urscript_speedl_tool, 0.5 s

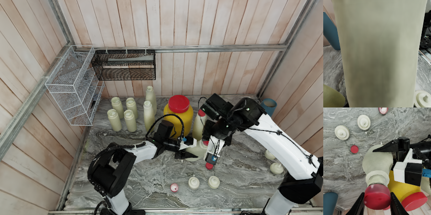R 168 622 366, -19 96 20, -92 -25 31, 38. L 136 764 393, 94 31 -12, -18 16 -97, 45. Camera 911, -2 75 66, 100 3 0

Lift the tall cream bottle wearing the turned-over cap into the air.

speedl(in_tool([-0.001, 0.001, 0.041, 0.00, 0.00, 0.00]), a=5) # right
rq_move(255) # right
speedl(in_tool([-0.003, -0.001, -0.002, 0.01, -0.01, -0.01]), a=5) # left
rq_move(254) # left
